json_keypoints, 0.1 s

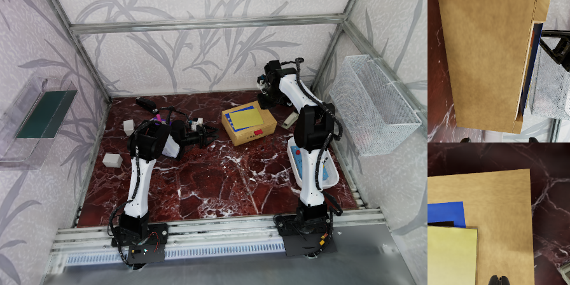R 501 -233 119, 30 7 -95, 24 -97 0, 0. L 412 -4 57, 23 -97 -9, 9 -7 99, 41. Camera -199 32 872, 57 -2 -82, -6 -100 -2
{"right": {"points": [464.8, -242.3, 233.3, 498.3, -223.7, 119.2, 503.2, -243.1, 119.2]}, "left": {"points": [384.4, 112.0, 67.2, 414.4, -6.5, 87.2, 409.2, -2.3, 26.6]}}

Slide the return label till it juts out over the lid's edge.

{"right": {"points": [461.7, -238.6, 244.8, 497.8, -218.5, 131.7, 503.0, -238.2, 131.7]}, "left": {"points": [388.7, 102.4, 84.5, 413.1, -15.0, 115.1, 413.6, -15.2, 55.0]}}
